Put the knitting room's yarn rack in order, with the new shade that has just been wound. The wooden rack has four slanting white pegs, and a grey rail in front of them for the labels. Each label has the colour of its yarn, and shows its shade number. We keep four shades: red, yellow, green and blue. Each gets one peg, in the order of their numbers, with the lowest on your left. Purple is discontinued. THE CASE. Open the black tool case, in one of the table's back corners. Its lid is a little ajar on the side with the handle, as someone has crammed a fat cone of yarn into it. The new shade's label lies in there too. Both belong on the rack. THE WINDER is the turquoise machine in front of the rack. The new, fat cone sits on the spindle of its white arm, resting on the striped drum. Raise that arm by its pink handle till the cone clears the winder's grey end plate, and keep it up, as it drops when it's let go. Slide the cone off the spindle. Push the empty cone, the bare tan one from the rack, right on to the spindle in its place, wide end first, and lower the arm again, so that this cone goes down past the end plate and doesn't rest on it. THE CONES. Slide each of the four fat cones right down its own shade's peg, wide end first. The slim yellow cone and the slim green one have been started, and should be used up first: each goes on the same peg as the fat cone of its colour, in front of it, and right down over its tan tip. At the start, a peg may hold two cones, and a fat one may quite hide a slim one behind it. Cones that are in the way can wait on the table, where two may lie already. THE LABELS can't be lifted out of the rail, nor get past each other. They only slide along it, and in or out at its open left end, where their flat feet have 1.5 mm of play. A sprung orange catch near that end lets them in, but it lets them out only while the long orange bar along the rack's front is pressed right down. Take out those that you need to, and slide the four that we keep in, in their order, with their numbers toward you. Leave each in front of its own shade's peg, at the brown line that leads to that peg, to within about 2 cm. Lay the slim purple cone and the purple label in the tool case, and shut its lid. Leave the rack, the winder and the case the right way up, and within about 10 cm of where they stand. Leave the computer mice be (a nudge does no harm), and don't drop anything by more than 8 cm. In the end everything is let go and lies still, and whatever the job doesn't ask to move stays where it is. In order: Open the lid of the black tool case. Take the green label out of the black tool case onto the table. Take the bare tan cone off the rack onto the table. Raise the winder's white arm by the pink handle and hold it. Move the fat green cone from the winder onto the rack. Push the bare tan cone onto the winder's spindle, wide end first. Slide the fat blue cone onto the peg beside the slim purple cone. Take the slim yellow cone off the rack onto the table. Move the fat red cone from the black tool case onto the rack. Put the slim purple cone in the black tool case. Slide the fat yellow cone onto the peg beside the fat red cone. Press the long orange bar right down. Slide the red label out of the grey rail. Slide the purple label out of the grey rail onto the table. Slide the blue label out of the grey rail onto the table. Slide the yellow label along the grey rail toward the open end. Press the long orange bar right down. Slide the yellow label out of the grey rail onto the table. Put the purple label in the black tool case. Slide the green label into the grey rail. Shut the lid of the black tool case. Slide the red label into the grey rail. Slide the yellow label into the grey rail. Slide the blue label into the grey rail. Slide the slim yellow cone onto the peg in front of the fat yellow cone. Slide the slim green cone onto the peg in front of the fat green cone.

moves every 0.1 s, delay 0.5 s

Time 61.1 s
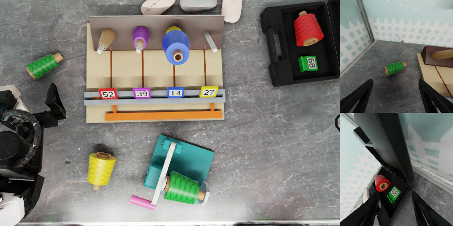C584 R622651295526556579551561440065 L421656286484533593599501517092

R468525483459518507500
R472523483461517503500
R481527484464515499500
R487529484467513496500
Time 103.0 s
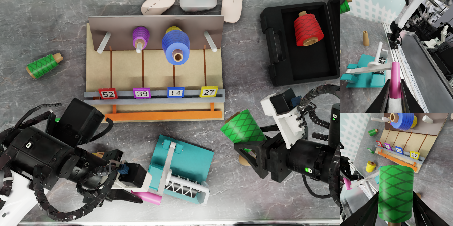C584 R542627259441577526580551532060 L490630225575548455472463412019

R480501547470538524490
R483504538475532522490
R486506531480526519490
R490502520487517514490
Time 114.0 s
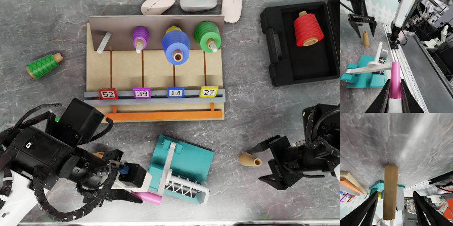C584 R560666236454587482535499406070 L490630226575548455472463412019

R497501507502502502460
R497501507502502502460
R498501506502502502460
R499501504501501501470
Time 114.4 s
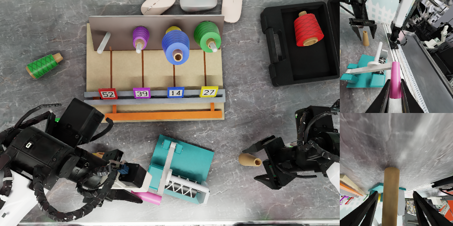C584 R559669236455588483535500406070 L490630226575548455472463412019

R499501502500501501473
R500501500499501500473
R500501499499500500473
R500496497498500500490
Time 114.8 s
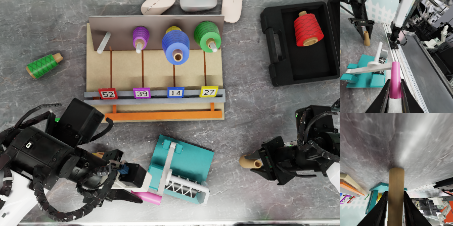C584 R559669237453587485534502406029 L490630226575548455472463412019

R500492494497500500490
R499481494
R499470494498499501490
R499466498504494503490
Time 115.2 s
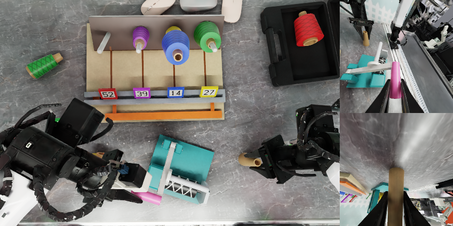C584 R558669238453587486533503406029 L490630226575548455472463412019

R498466499509489504490
R496472496519478508490
R495475493527469511490
R494477490535463513490
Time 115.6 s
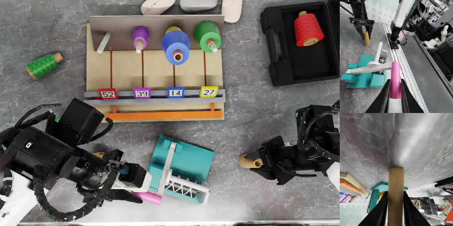C584 R558667237453587484533501406029 L490630226575548455472463412019

R493480486538461513490
R491482483540459512490
R490482484542459511490
R489482485544459509490
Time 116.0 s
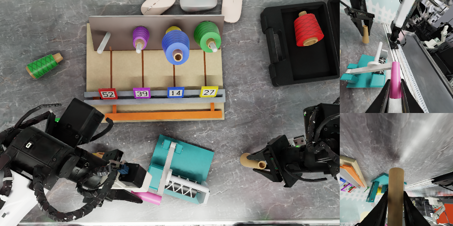C584 R557659238449585490546517413029 L490630226575548455472463412019

R489482485545460508490
R488482485546461507490
R488482485547462506490
R487483485549463504490
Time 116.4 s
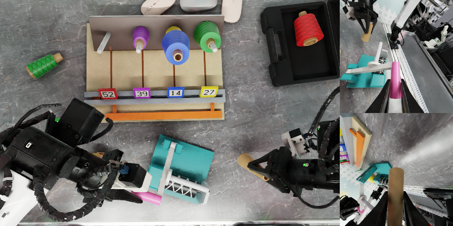C584 R556655234440580500568550446029 L490630226575548455472463412019

R487483485550464502490
R487483486551465501490
R487483487551466500490
R486484488551467498490
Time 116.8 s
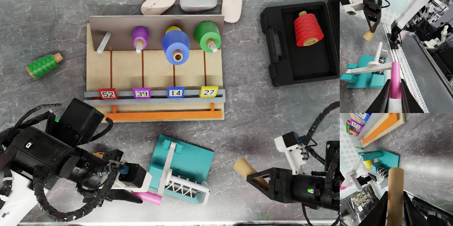C584 R553651229433574509574568498029 L490630226575548455472463412019

R486485488551468497490
R486485490551471496490
R486486492549473495490
R487488494543478496490
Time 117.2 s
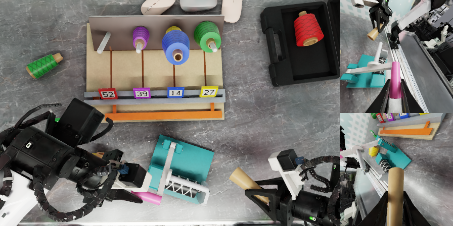C584 R551647224427566519565557551029 L490630226575548455472463412019

R489489497537482496490
R492492500527487498490
R493492501520491499490
R495493502513494500490
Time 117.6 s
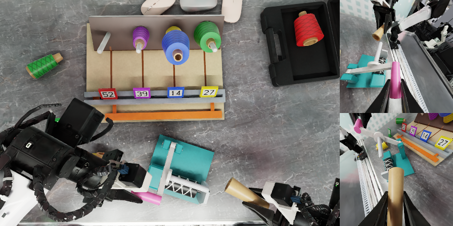C584 R547645220423558527546521586029 L490630226575548455472463412019

R496494501509496500490
R497494501507497501490
R497494501506498501490
R497495501505498501490
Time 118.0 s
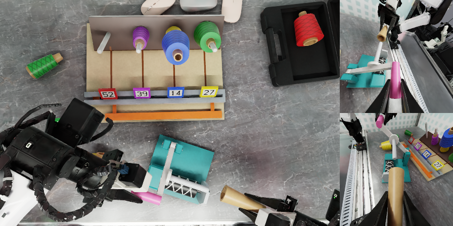C584 R545644219421553532534495594029 L490630226575548455472463412019

R497495501505498501490
R498496501503499502490
R499497500
hold
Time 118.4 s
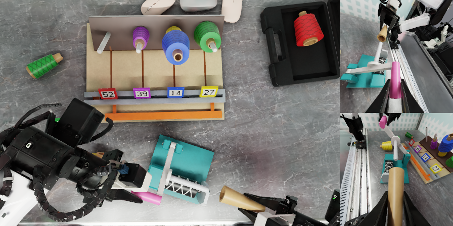C584 R545643219421552532532491594029 L490630226575548455472463412019

hold
hold
hold
hold
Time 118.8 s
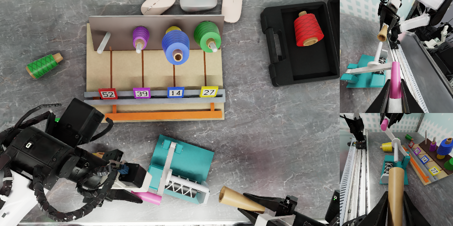C584 R544642219420550533531488594029 L490630226575548455472463412019

R500501501
R500501503499502500490
R498501504
R497500506499503499490
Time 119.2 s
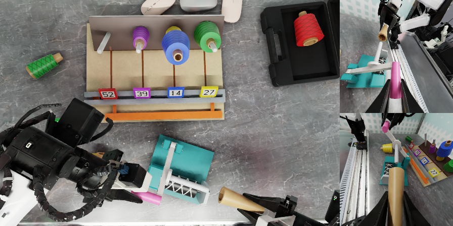C584 R544642219419549533530487594029 L490630226575548455472463412019

R495500506
R496501507498503498490
R497503509498504497490
R497503510498504497490
R497503510499504497490
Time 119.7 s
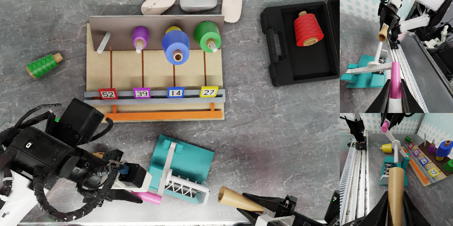C584 R543642219419548533531487594029 L490630226575548455472463412019

R497503510500504497490
R498503509500504497490
R498502507501503497490
R501501508501503497490
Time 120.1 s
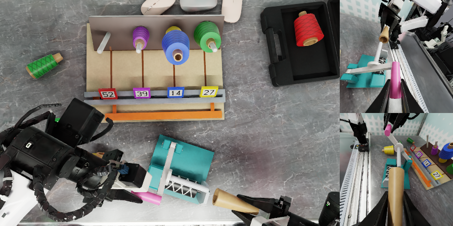C584 R540642219418548530529489595029 L490630226575548455472463412019

R502501508501503497490
R503501509501504496490
R503501508502503496490
R503501508502503497490
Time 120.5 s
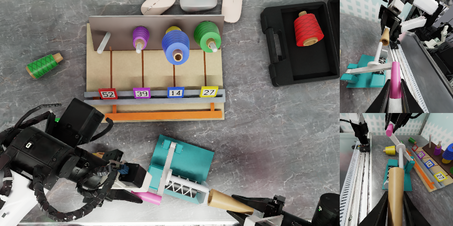C584 R538642219417549529528490596029 L490630226575548455472463412019

R504500508502503497490
R503499510502504498490
R501499510501505498490
R497498511501505499490
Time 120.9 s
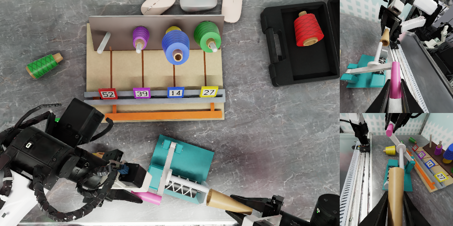C584 R537643218418549528528491596029 L490630226575548455472463412019

R493497512502504500490
R489496514502504500490
R486495516502505501490
R482494517503505501490
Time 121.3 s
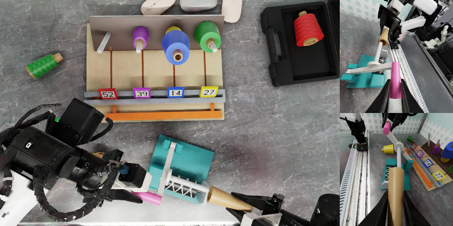C584 R538643221420550532530489595029 L490630226575548455472463412019

R480494519503506502490
R477494521503506502490
R474493522502506503490
R470494518501502503490
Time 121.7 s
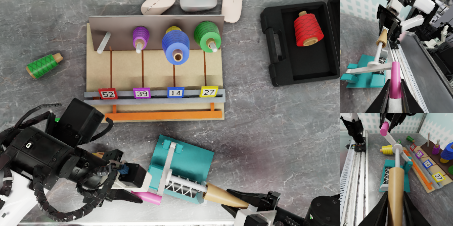C584 R534642222420551531530489595029 L490630226575548455472463412019

R469494515501501503490
R473495512
R477496508501500502490
R483498504499499501490
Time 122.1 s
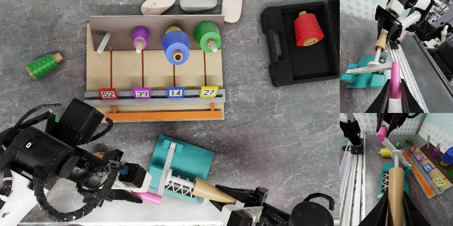C584 R527642225421551534532488594029 L490630225575548455471463412019

R486499501
R489499501
R492499500
R493499499
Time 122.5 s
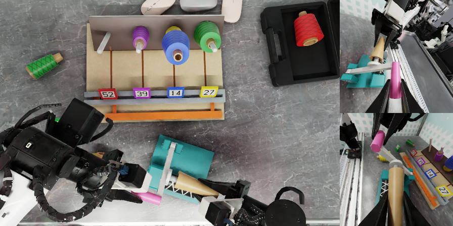C584 R518642228420550534532487594029 L490630225575548455471463412019

R494499499
R496499498
R498499498
R497499497
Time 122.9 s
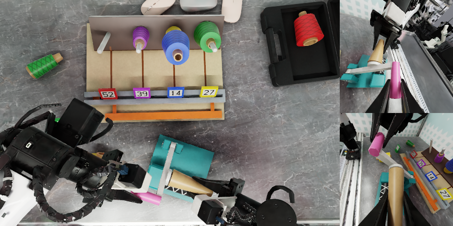C584 R516642229420550534531487594029 L490630225575548455471463412019

R497499497
R497499497
R497499497
R497499497
R497499498
R498499498
R498499498
R498499498
R498499498
R498499498
R498499498
R498499498
R498499498498498500540
R498499498498498500540
R498499498499498500535
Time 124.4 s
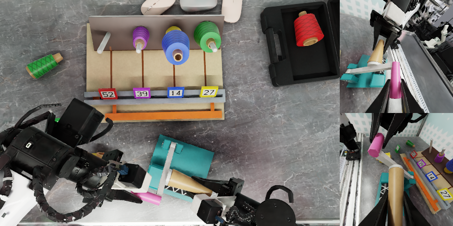C584 R516642229420550534532488594029 L490630225575548455471463412019

R501495503503500500505
R502494504504501500500
R502494504504501500500
R502495504504501500500
R502498504503501499500
R502500503
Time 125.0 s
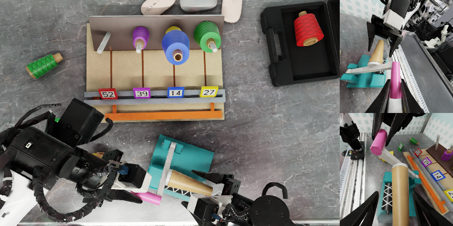C584 R515644227420552528529493595070 L490630225575548455471463412019

R502500503
R501501502
R501501502
R504502497499500499500
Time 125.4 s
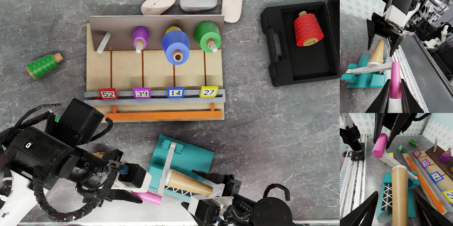C584 R515643227419551529529492595070 L490630225575548455471463412019

R508502493497499498500
R515498488497498498500
R520494484496497499500
R522489482497497500500
